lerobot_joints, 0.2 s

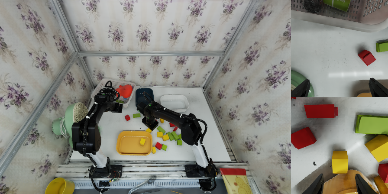R joints 48 127 109 -73 0 93, 273 20 72, -1 0 -100, -69 -73 0, 48. L joints -4 98 81 -56 0 1, 376 286 141, 30 0 -95, -5 -100 -1, 89. Camera -123 64 889, 64 -1 -77, -1 -100 1
{"right_j1.pos": 47.9, "right_j2.pos": 127.4, "right_j3.pos": 108.6, "right_j4.pos": -73.0, "right_j5.pos": 0.1, "right_j6.pos": 92.9, "right_grip.pos": 54, "left_j1.pos": -3.6, "left_j2.pos": 97.8, "left_j3.pos": 81.3, "left_j4.pos": -56.4, "left_j5.pos": 0.1, "left_j6.pos": 0.6, "left_grip.pos": 100}

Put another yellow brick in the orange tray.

{"right_j1.pos": 47.9, "right_j2.pos": 127.4, "right_j3.pos": 108.6, "right_j4.pos": -73.0, "right_j5.pos": 0.0, "right_j6.pos": 92.9, "right_grip.pos": 54, "left_j1.pos": -3.2, "left_j2.pos": 98.9, "left_j3.pos": 83.3, "left_j4.pos": -60.3, "left_j5.pos": 0.8, "left_j6.pos": 0.9, "left_grip.pos": 100}
